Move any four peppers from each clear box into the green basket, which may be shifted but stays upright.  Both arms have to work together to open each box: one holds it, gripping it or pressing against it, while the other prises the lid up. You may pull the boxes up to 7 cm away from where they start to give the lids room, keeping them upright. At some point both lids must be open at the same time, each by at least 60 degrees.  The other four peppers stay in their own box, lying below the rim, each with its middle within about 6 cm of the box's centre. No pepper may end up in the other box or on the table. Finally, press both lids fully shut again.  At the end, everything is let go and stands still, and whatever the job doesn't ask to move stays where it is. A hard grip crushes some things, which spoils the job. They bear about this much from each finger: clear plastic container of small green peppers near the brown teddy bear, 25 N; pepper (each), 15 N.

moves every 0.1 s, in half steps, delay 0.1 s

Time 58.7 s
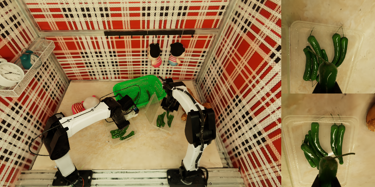C550 R541690369504600505591499459015 L470691345511599510557502418016

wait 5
R514476528517492496500 L518460531512492486500
R530452557533482493500 L532420559522486473500
R541428580548474490500 L545384583534480462500
R551410600556470488500 L548368593539474455500
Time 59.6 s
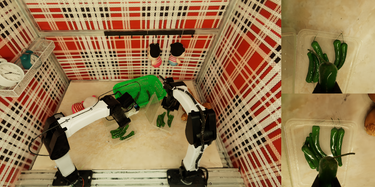C550 R544686373505599514593500464015 L474683351520596518560503420016

R552406606560468486500 L545370601538472457500
R548410608559466484500 L544378607536472459500
R544414607559466484500 L536396630531472464500
R541410609561466484500 L530420650526470471500
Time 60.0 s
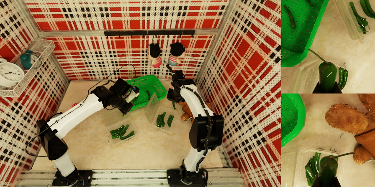C550 R552675386507591540597503477015 L481660366538583540569503428016

R523408612560464486500 L521464670519470478500
R500408613560460488500 L512496675514470484500
R444422613551456493500 L498552659507472493500
R400440611539456495500 L488590642503476496500
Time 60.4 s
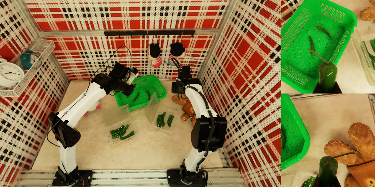C550 R556664399505579562600501491015 L483654392539575554580501439016

R362466608527456498500 L480632618496478501500
R333494600516456500500 L477650610496480501500
R332516588510458501500 L477664604496482501500
R339520581508460501500 L478672600496482501500
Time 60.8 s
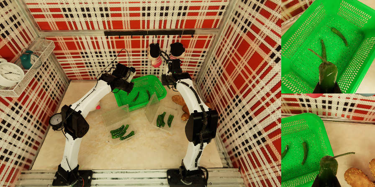C550 R533659414492572569599499512015 L479674407533578553585501447016

R361546572500466500500 L492672600500486502500
R376572562492472499500 L503672595502488500500
R414626540475482494500 L516658587504492499500
R446664525461492491500 L523636580506494497500
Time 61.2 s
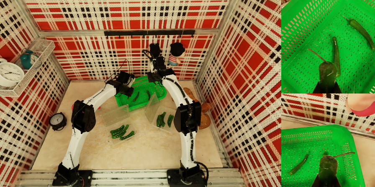C550 R513666424483572567597499526015 L478702418528582551587500451016

R471688518459496490500 L519586565509494495500
R481692518461500491500 L511548550511494495500
R480688528473500494500 L503520535508494497521
R476676543486500498500 L498512526508496497521
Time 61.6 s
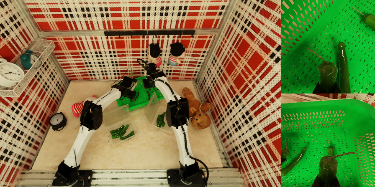C550 R510693427487585550596498527015 L481711424529580552587500452024

R478644543 L487482504504496499513
R478610545 L476456481
R479558537507498505514 L470416453
R481522532509498505505 L470364439504498503500
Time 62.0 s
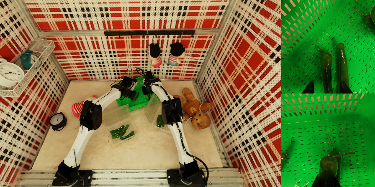C550 R509712430489588545596498527020 L479710420528582550587500452037

R486496516507498505516 L489346420501506504500
R489482505505498505513 L508360400497514510500
R499446482501498504509 L520404373485522518500
R505402462 L526438356476526525500
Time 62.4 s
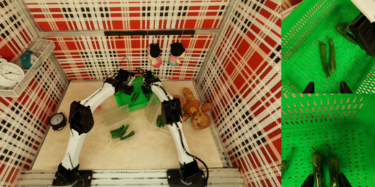C550 R509711431489588547596498527036 L480683408531581550585500447037

R535364448499506504500 L513444350476528529500
R562342448499512506500 L493436348476528529500
R598364447489522507500 L475424347478526529500
R633404444479530505500 L467418348480526528500
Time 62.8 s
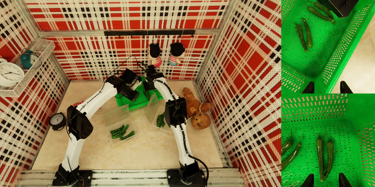C550 R515687423489587548597499523036 L484673385528590535575502434037

R635438418469536504500 L455454346478530529500
R615454385465538505500 L445494343475532533500
R566456346465536505500 L435556358473532533500
R528458326471534506500 L434600378476532531500
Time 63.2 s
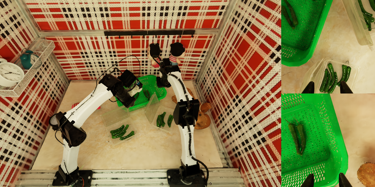C550 R537677410498593536600502502036 L478666361521596521564503423037

R511466322473534504500 L442620405480530528500
R506474325475536505500 L460616428485530518500
R506506341475540505500 L477594448492526511500
R509538350471544504500 L482576457495524505500
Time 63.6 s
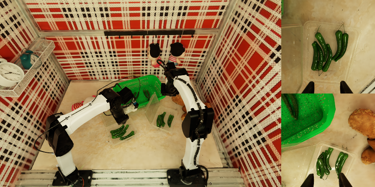C550 R539669380501597524599503486036 L467685345507600505552501415037

R507580388471544502500 L492548473498518502500
R504606428474542500500 L496530483500512498500
R500610468480534501500 L503514492500508498500
R499600494488528502500 L503510494
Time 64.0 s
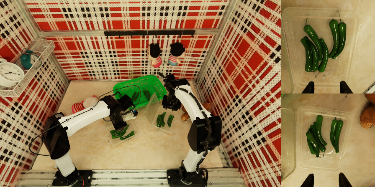C550 R540682363504600507594498466036 L466691342507600504547501412037

R495564509498518502500 L501506494
R494544513498510502500 L499506492
R495528509498506502500 L499506492
R495526505 L499506492
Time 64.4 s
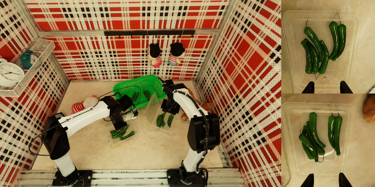C550 R540687364504600507592499460036 L466691342507600505546501411037

R496524501 L499506494
R496524499 L497506495
R496522497 L497504495
R498516498 L498502498
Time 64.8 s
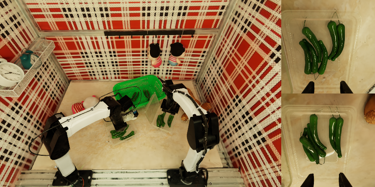C550 R540689364504600506591498459036 L466692342507600504545500411037

R498508498
hold
hold
hold
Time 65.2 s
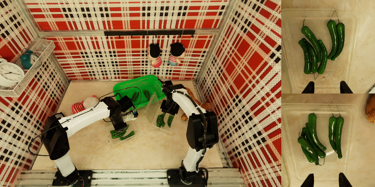C550 R540690364504600505591498459036 L466692342507600504545500411037

hold
R508522515495500491495 L515518506495488495495
R518546531490502483495 L531538510487478492495
R518544533492502483495 L531540510487478492495
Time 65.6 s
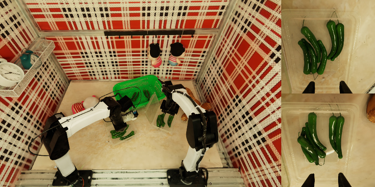C550 R540694365506600501591495459032 L467692341509600503547498412033

R523544540497502481495 L539558513481470493495
R527540540501502480495 L544564516477466491495
R528546542500502482495 L544578514479466491495
R529558536500502482495 L542586514483470492495
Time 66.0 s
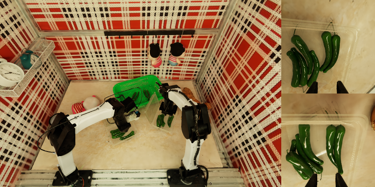C550 R542704369513599495590486459026 L473701342513599495557489418026

R527554526504502486495 L531588510489478494495
R524548519505502491495 L520592503492484499495
R523542511505502493500 L512582498494488501500
R523540509505502493500 L508570499496492501500
